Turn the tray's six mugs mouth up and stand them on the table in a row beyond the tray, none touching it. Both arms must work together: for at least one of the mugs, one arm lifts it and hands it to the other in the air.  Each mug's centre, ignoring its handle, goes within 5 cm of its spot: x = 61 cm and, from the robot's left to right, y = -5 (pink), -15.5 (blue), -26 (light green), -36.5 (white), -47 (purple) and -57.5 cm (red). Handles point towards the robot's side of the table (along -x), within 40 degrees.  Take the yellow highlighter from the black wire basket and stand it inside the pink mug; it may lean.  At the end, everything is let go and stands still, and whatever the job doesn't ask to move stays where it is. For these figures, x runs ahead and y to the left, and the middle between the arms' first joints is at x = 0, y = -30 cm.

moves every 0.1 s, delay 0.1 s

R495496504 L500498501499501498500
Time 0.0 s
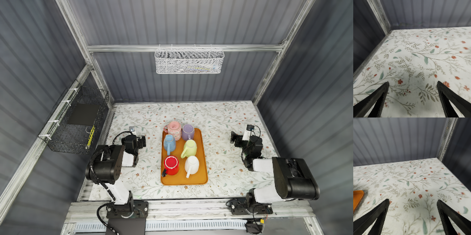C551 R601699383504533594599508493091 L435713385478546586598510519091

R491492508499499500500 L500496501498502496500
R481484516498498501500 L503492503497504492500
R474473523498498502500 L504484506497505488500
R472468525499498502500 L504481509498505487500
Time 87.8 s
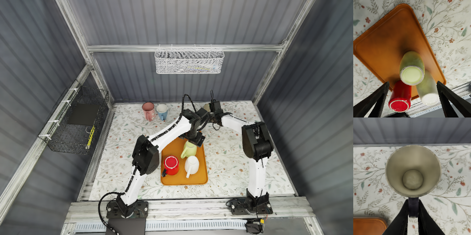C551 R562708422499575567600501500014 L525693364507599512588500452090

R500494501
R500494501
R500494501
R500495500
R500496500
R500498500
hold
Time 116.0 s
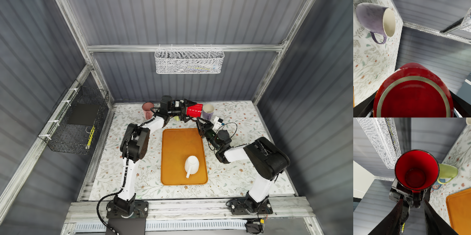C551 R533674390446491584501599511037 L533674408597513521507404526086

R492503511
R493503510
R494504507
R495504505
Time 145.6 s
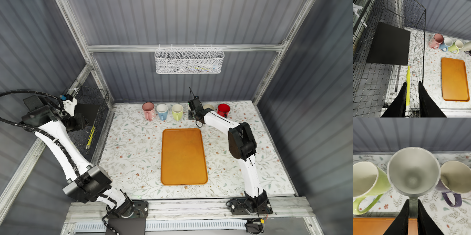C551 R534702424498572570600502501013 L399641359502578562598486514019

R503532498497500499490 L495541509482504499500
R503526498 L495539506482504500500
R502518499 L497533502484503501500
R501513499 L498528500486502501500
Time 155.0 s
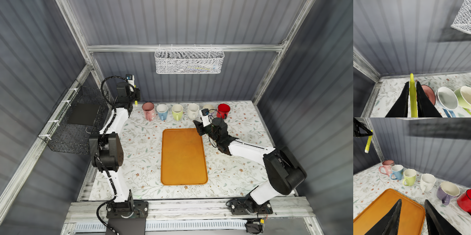C551 R534677392453529583587500549042 L442657438502528596600503498012

L519475520526502497490
L518473517526502497490
L516470514526502497490
L513465510524502497490
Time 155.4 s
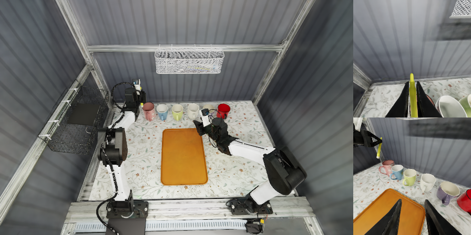C551 R534677392453529583587500549042 L447665443503521598600502496012

L511462507523502497490
L509460505522502497490
L509461504520502497490
L509464502518502497490
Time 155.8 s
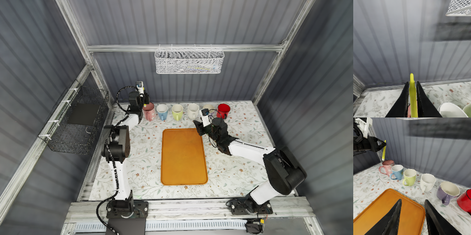C551 R534677392453529583587500549042 L450668446504512599600502495012

L508466501517502497490
L508466501516502497490
L507466501516502497490
L507466501516502497490
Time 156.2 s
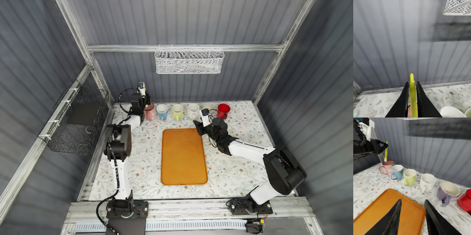C551 R534677392453529583587500549042 L452670447505509599600502495012

L506465500515502497490
L505463499514501497490
L504462498513501497490
L503461497513501497490
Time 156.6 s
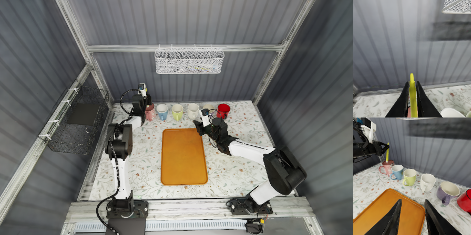C551 R534677392453529583587500549042 L453671448505507600600501495012

L502462497513502498490
L502462498513502498490
L502462498513502498490
L502464498511502498490
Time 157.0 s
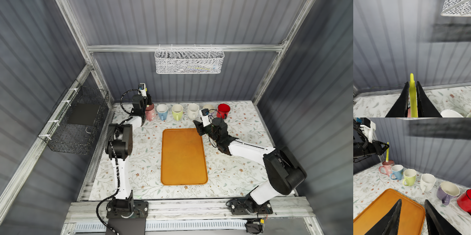C551 R534677392453529583587500549042 L453670448505504600600501495012

L502469498510502498490
L502473498508501499490
L501478498506501499490
L501482498504501500490
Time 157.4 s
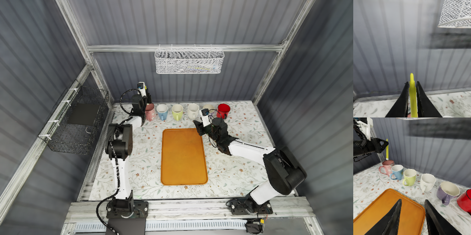C551 R534677392453529583587500549042 L453666448505498600600500495012

L501486498
L501487498
L500489499
L500492499
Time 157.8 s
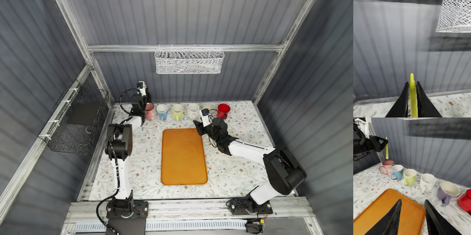C551 R534677392453529583587500549042 L454664448506496600600499494012

L500497500
hold
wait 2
L499506500499500500509
L499512499
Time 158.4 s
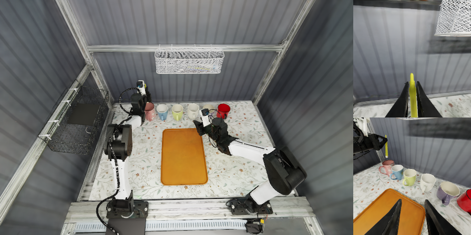C551 R534677392453529583587500549042 L454662448506495600600499494012

L498525495
L497538492
L496554489499500500500
L496563488
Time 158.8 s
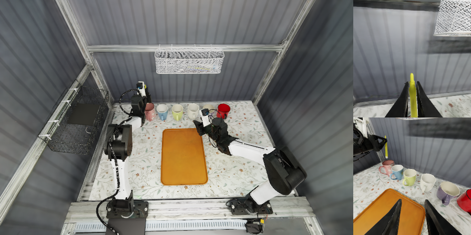C551 R534677392453529583587500549042 L454664446506493600600499494013

L497554492
L496559493495500500500
L495562492493500501500
L495562490486500501500
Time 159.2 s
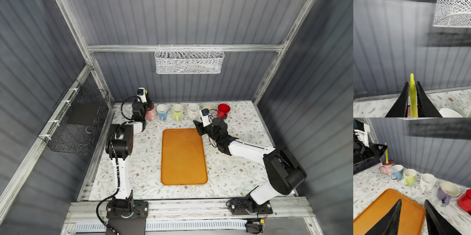C551 R534677392453529583587500549042 L454672443507491599600499493013

L495563490480499501500
L495559492473499502500
L495553491469499502500
L495544490468499502500
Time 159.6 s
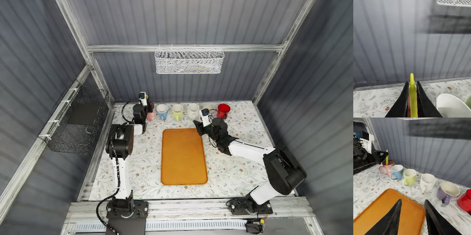C551 R534677392453529583587500549042 L454683441507505600600499493013

L495536490469499502500
L496536492469499502500
L496539491469499502500
L496538489473499502500
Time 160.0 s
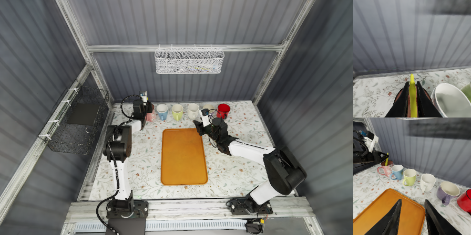C551 R534677392453529583587500549042 L454686441507527596600499493013

L496537487477499502500
L495535487483499502500
L496530488487499501500
L496525490490499501517
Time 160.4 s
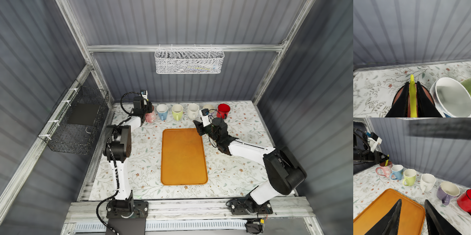C551 R534677392453529583587500549042 L454689440507540591600499493013

L496522492491499501517
L496519493493499501510
L496514495495499501500
L496510497
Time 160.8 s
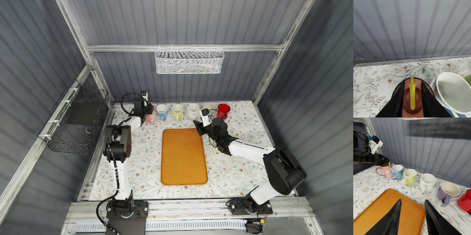C551 R534677392453529583587500549042 L454693438507546589600499493029

L497507498
L497506499
L498505499
L498498497
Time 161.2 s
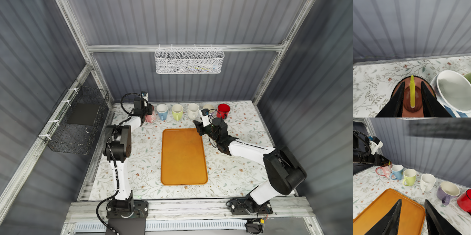C551 R534677392453529583587500549042 L454694438506547588600499493029

L498491495
L498477487
L498461480
L498446469
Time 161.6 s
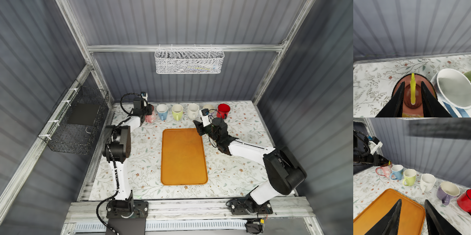C551 R534677392453529583587500549042 L453693436506549587600499493029

L497441461
L497450458
L497463460
L498485475497500501500
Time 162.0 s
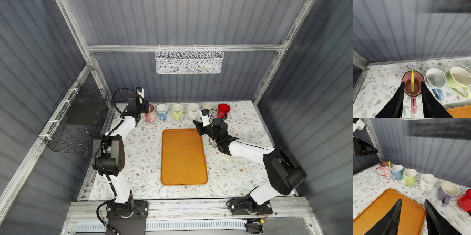C551 R534677392453529583587500549042 L452672424506544589600499493029

L499502487496500501500
L500512495495500501500
L500514497496500501500
L500510499497500500500
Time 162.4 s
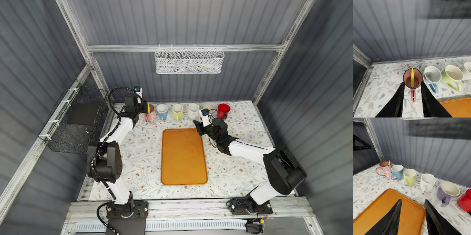C551 R534677392453529583587500549042 L452668420506545589600499494029

L500508500
L500506500
L500505501
L500504501
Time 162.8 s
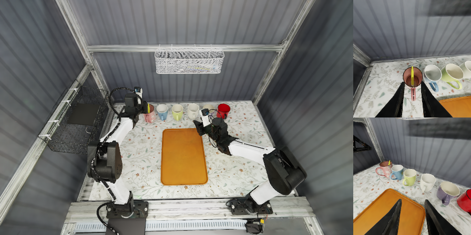C551 R534677392453529583587500549042 L452669419506546588600499494029

L500504501
L500504501
L500504501
L500504501
L500503501
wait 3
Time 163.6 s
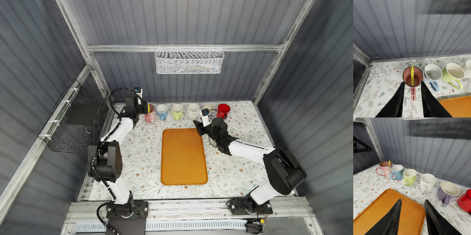C551 R534677392453529583587500549042 L452670419506547588600499494029

hold
hold
hold
hold
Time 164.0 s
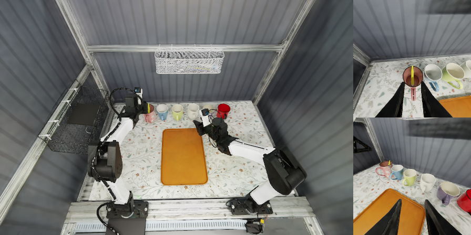C551 R534677392453529583587500549042 L452670419506547588600499494029

hold
hold
hold
hold
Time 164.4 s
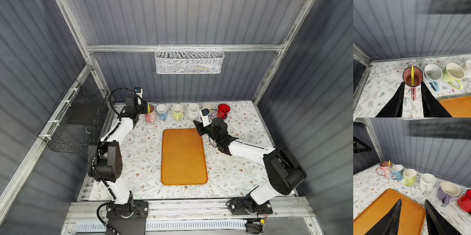C551 R534677392453529583587500549042 L452670419506547588600499494029

hold
hold
hold
hold
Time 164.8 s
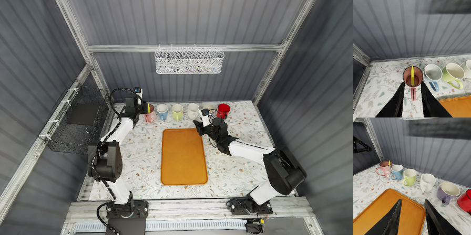C551 R534677392453529583587500549042 L452670419506547588600499494029

done
